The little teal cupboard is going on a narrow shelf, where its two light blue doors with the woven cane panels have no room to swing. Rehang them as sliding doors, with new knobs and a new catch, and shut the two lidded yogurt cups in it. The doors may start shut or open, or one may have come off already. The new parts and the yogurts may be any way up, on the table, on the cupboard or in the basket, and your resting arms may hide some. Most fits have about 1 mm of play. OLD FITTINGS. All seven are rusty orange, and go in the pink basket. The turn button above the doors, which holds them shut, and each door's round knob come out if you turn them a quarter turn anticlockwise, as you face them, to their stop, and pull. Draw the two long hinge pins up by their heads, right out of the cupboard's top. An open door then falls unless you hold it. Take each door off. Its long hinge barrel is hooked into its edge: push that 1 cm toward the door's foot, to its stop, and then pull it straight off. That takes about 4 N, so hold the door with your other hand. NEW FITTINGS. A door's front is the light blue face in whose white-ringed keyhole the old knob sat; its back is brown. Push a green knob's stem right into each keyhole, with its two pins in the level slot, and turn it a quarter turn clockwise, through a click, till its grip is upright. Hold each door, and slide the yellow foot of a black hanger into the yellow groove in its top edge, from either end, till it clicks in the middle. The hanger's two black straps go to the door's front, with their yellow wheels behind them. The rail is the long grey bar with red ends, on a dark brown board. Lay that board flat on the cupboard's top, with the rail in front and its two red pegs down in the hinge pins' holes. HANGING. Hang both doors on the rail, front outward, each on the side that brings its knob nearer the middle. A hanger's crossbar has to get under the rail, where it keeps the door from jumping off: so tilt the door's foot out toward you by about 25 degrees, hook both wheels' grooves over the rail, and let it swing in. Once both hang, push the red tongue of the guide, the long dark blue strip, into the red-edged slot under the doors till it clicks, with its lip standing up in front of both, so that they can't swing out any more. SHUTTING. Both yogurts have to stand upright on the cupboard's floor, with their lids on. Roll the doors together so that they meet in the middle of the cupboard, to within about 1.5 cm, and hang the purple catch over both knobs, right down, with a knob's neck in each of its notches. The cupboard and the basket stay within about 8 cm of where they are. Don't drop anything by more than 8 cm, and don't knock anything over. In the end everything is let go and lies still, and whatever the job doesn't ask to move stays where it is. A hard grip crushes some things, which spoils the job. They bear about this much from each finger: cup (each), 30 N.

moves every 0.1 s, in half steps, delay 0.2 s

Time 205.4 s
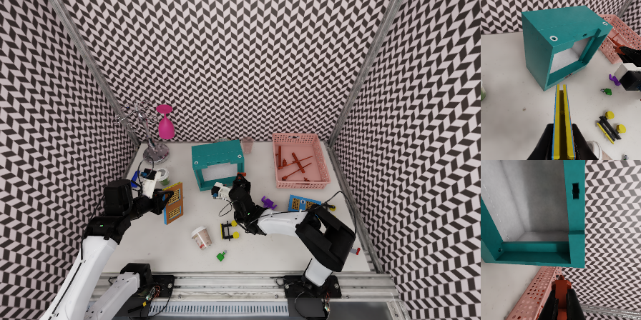C550 R495674374493520598508403521009 L430663347548550572587477457014

R596528508460514505500
R593530513460514505500
R587520518461512507500
R583508524464512510500
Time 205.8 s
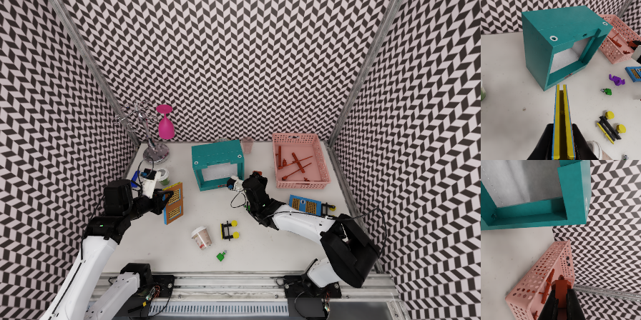C550 R511674376501534594516407533009 L430663347548550572587477457014

R554504514472508508500
R553506515474508509500
R558508519471508509500
R574506531469512510500
